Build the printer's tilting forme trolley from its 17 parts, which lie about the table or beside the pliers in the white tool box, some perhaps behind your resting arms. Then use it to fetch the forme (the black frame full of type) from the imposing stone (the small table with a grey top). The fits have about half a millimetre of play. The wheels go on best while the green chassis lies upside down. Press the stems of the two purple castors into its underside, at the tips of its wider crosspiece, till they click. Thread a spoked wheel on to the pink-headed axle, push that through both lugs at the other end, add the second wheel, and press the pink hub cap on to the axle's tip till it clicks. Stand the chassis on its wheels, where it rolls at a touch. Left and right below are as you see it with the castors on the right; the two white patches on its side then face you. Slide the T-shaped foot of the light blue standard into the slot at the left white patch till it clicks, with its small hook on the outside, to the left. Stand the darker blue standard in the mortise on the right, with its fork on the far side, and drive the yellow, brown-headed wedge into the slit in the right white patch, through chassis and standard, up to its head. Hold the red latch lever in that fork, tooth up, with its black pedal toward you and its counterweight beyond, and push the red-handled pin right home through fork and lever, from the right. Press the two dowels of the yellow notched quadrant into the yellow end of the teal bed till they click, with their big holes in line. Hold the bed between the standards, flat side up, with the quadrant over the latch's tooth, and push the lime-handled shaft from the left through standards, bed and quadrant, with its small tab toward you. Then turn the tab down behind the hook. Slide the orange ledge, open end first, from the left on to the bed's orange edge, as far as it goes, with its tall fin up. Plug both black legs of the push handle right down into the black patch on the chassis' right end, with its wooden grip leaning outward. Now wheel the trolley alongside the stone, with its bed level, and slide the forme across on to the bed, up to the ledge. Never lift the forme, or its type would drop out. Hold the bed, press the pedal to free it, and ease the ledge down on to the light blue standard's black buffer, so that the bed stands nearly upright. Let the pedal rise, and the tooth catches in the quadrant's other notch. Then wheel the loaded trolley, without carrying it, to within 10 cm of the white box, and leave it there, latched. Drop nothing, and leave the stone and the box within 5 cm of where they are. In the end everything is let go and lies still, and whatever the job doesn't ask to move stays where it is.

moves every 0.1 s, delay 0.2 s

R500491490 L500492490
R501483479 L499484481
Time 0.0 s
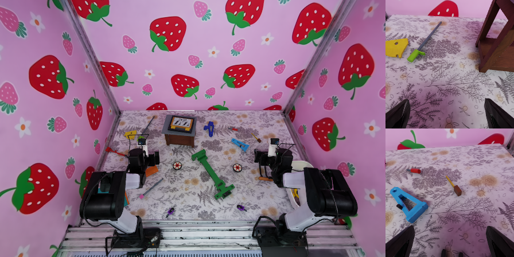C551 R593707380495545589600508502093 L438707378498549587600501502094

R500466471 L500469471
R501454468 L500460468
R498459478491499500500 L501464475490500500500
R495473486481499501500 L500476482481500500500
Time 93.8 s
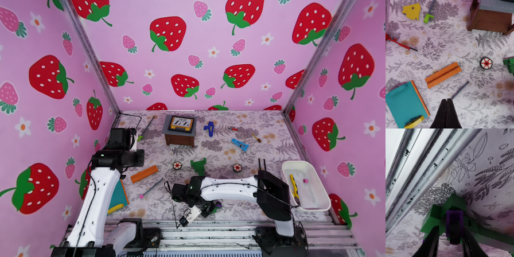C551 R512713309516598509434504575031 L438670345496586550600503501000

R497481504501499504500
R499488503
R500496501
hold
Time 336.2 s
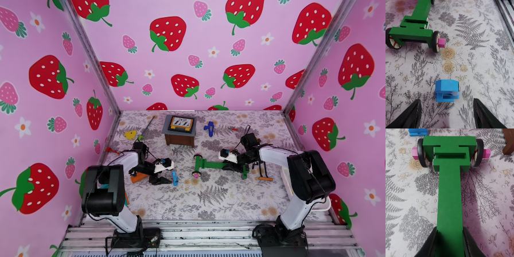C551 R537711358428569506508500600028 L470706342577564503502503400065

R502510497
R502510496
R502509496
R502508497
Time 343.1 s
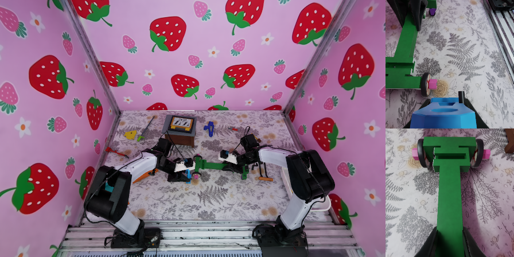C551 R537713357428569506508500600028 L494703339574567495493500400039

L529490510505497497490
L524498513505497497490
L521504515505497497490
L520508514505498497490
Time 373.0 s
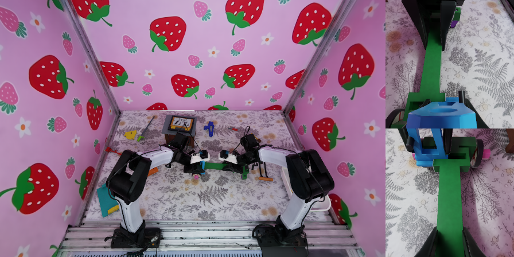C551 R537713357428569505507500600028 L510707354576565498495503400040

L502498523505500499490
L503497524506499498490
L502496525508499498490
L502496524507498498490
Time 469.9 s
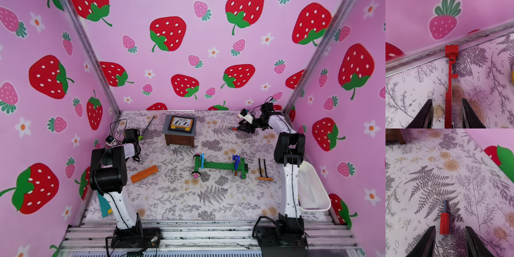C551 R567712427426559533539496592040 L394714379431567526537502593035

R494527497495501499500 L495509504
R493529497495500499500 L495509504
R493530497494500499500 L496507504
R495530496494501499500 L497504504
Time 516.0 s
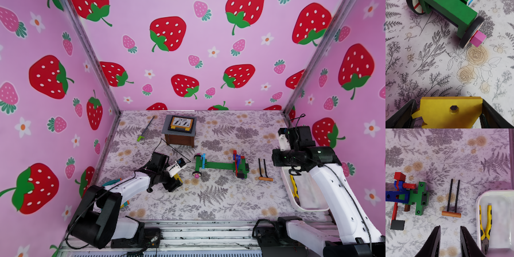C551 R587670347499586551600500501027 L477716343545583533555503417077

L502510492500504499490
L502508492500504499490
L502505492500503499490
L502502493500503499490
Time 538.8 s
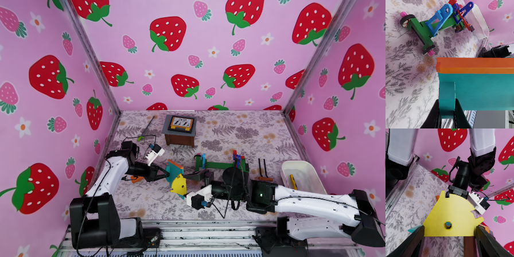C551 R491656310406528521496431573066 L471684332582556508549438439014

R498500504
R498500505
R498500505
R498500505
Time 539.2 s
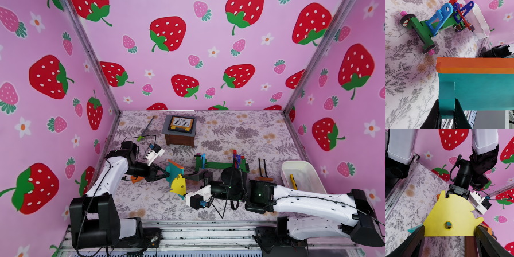C551 R491657310407529521495432573066 L470684332582557508549438439014

R498501504
R498501503
R498501503
R498501503
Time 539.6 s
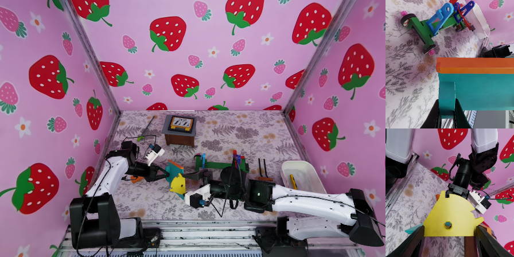C551 R490657311407529522496432573066 L470684332582557508550438439014

R498501503
R498501502
R498501502
R498501502
R498501502
R499501502
L502500499
L502500499
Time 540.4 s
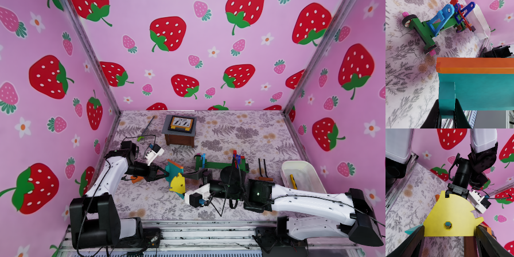C551 R490657312407528522496432573066 L470684333582557509550438440014

R500501500 L502500499
R501501499499502503490 L502500499
R501502500499502502490 L502500498
R501502502 L502500498
R501502503
R500503503
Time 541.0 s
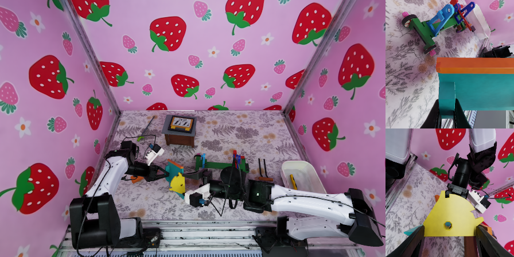C551 R490657312406527522497432573066 L470684333582557509550438440014

R500502501
hold
hold
hold
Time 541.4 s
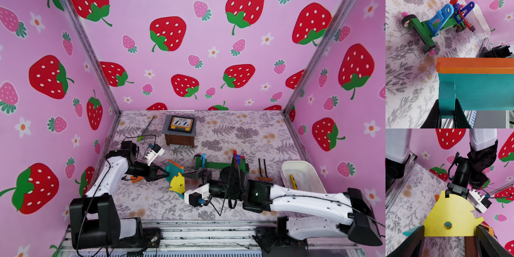C551 R490658312407528523498432573066 L470684333582557509550438439014

hold
hold
hold
hold
hold
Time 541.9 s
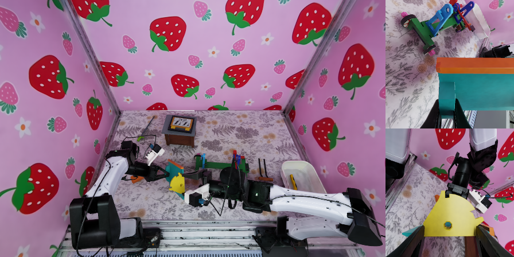C551 R490658312406527523498432574066 L470684332582557509550438439014

R500502503
R500504504
R500508504500501499490 L501499499
R501512505499501497490 L502498498499500498490
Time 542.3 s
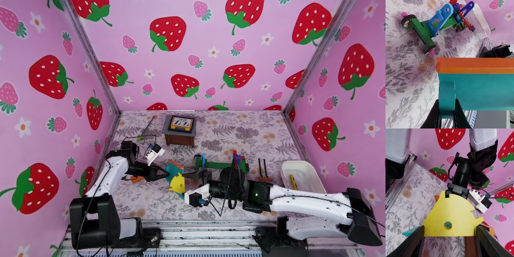C551 R490658312406527523498432573066 L470684332582557509550438439014

R502516506499502495490 L503496498499500497490
R503520507498503494490 L504495497499500496490
R503520507498503494490 L504495497499500496490
R502520507498503494490 L504495497499500496490
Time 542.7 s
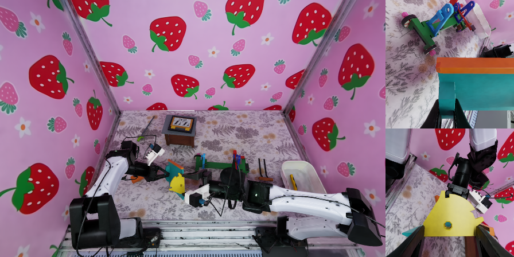C551 R490659312406526522499432573066 L470684333581557509550439439014

R502515506499502495490 L503495498499500496490
R501512505499502496490 L502496498499500497490
R501509504499502496490 L502497498
R500508504499502497490 L501497498
R500505503500501498490 L501498499499500498490
R499502502 L500498499
R499501502500501499490 L500499499499500499490
R499501502
R499501502
R499501502
R499501503
R499501503
R499501502
R500500502
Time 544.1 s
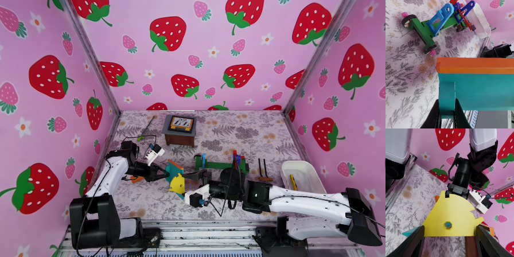C551 R490659312406526522499432573066 L470684333581557509550439438014

R500500502
R500500502
R500501503501500499490
R501501504501499498490 L501498499
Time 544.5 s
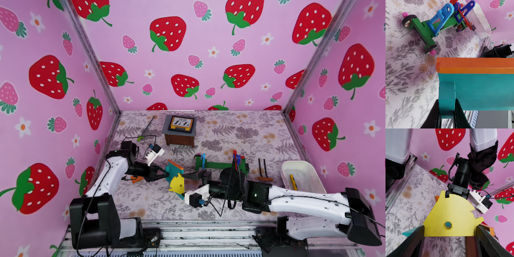C551 R489659312406526522498432573066 L470684333581558509550439438014

R502505505501500497490 L503496498498500498490
R503509506501501495490 L505495497497500496490
R504513507501502494490 L506493495497500495490
R505517509500503493490 L508491494496500494490
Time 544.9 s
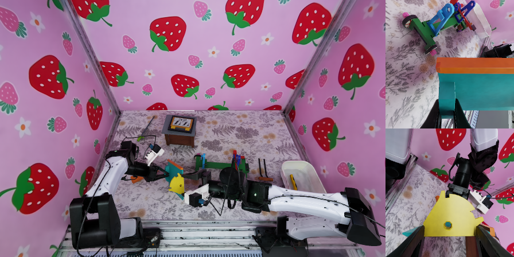C551 R489659312406526521498432574066 L470684333581557509550439438014

R506521510500504491490 L509489493496501493490
R507525511500504490490 L510488492495501491490
R508525510500504490490 L510488494497501492490
R508525510499504490490 L509488495498501492490
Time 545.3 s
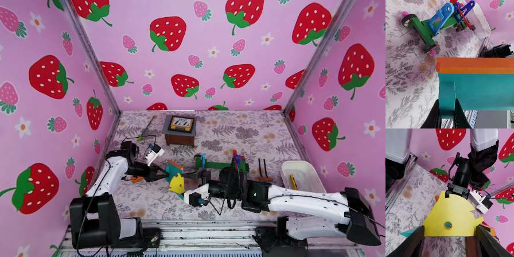C551 R489659312406526522498432574066 L470684332582557508550438439014

R506521507499503492490 L507491496499501494490
R505518505500502493490 L505492497500501496490
R504515504500502494490 L504494498500501497490
R504512503500501495490 L503495499501501498490
R504512503500501495490 L503495499
R503509502500501496490 L502496500
R502507501500500497490 L501497500501501499490
R502504501 L500499501502500500490
R501503500501499498490 L500499502
R501503500 L500499502
R501503500
R501503500
R501503500
R501503500
R501503500
R501503500
R501503500
R501503500
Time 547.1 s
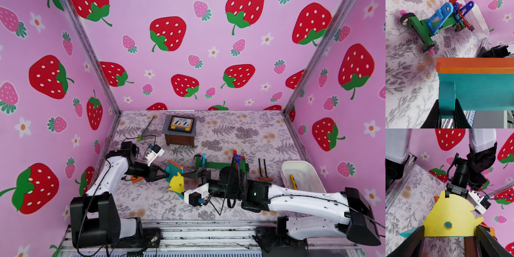C551 R489658313406526522498431573066 L470684332582556508549437440014

R501503499
R501503499
R501503499
R501503499
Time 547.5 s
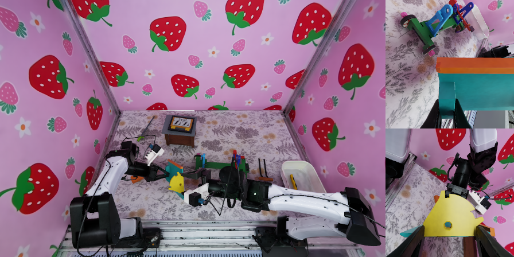C551 R489658313406526522497431572066 L470684333582556509549437439014

R501503499
R501501500500500500514
R500500501500500500510
R499499500500500500509
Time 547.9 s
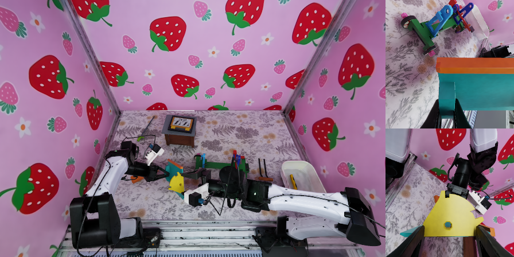C551 R489658313406526522497431572066 L470684333582556509549438439014

R498496497
R498496497
R498496497
R498496498
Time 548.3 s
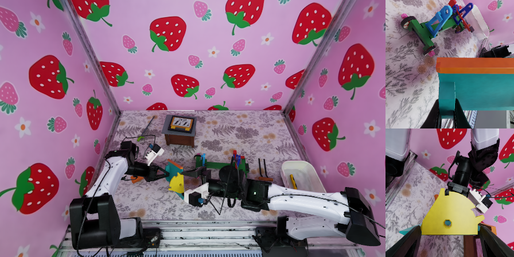C551 R489659313406527522497431572077 L470684333582556509549438439014

R498496498
R499497499
R499497499
R499497499
R499497499
R499497500
R499497500
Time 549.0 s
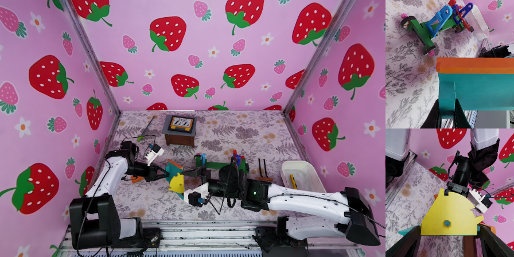C551 R489659313406527522497431572077 L470684332582556509549438438014

R499497500
R499497500
R499498500
R499498500
R500498500
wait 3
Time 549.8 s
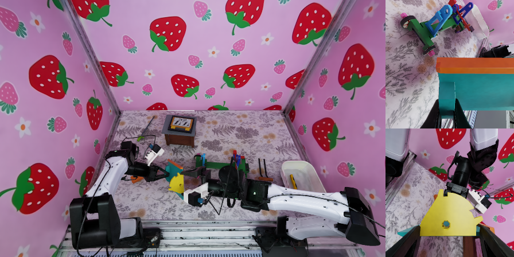C551 R489659313406527522497431572077 L470684332582556509549438439014

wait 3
R499500498
R498500496
R498500497
R498501499
hold
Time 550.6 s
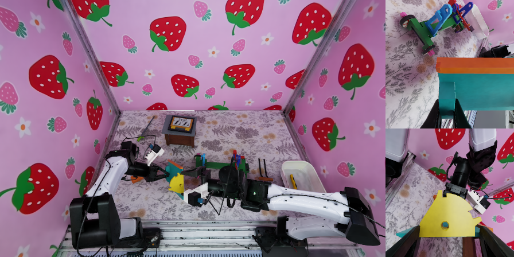C551 R489658313406526523498431572077 L470684332582556508549437439014

hold
hold
hold
hold
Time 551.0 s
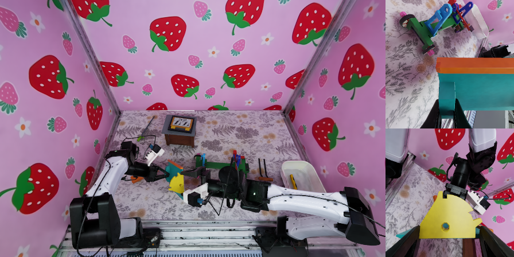C551 R488658313406526523498431572077 L470684332582556508549437439014

R500502499500500499460
R499502500500500499460
R500500501500500499460
R500500501500500499460
R500500501500500499460
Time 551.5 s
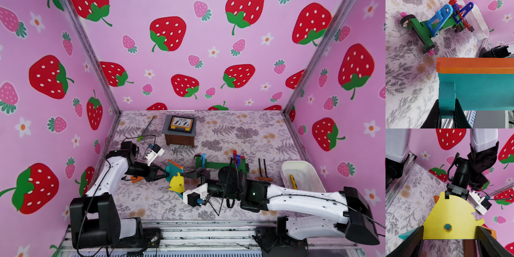C551 R488659313406527522497431572067 L470684332582556509549437439014

hold
R500500500 L500500500500500501522
L500500500500500500522
L500500500500500500518
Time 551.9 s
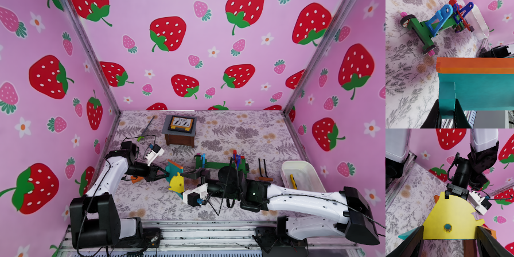C551 R488659313406527522497431572067 L470684332582556509549437439016

R500493499
R500490499502500504490 L493496500
R500490500502500504490 L488493499
R500490500502500504490 L485490498
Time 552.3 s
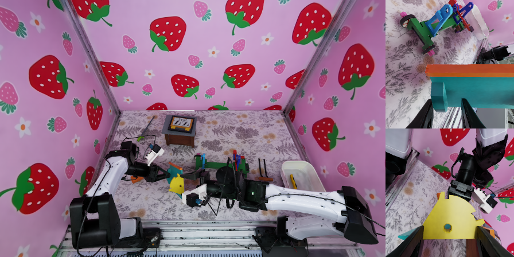C551 R488661313407530522495432573067 L470684332582556508549437439035

R500491500501500503490 L488490500
R500491500501500503490 L490491500
R500491499501500503490 L491493499
R500492499501500503490 L489493500
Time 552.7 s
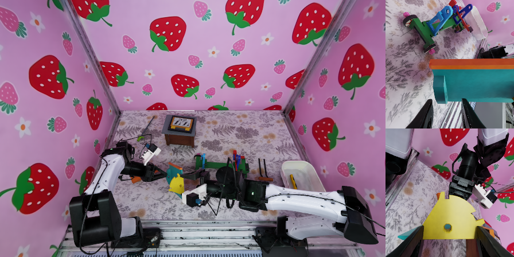C551 R488661313407530522495432573067 L467682332583555508549436440035

R500493499 L489494500
R500497499 L489494500
L489494500
L491495500
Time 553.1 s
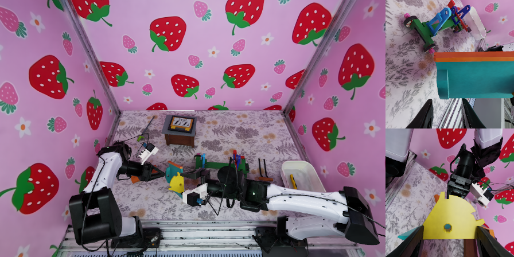C551 R488659313406527522497431572067 L465680331583555508548436440035

R500502499 L493498500
R500502499 L495500499500501503500
R500502499 L495500500
R500502499 L495501501500501503500
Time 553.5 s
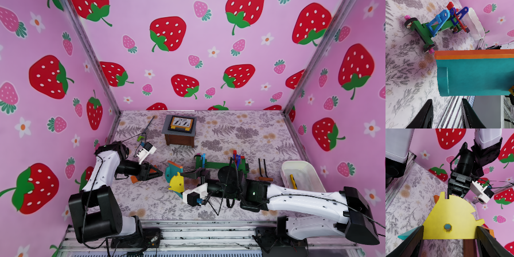C551 R488658313406527522497431572067 L463678331584554508548436440035

L495501501501501503500
L496501501
R500502500 L497502499
L498501500
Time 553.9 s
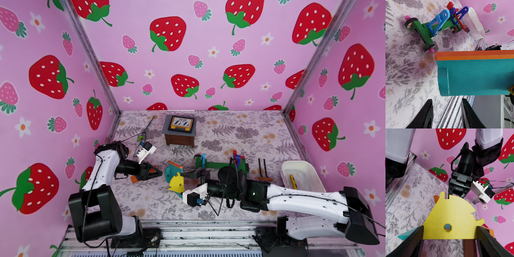C551 R488658313406527522497431572067 L463678332583555508548436439035

hold
hold
hold
hold
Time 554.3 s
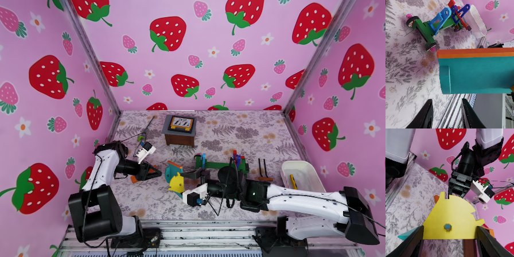C551 R488658313406527522497431572067 L462678331582556508549438439035

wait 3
L497504510500499502500
L493507520501499505500
L490510528503498507500
L488512532504498508500
L486514536505497510500
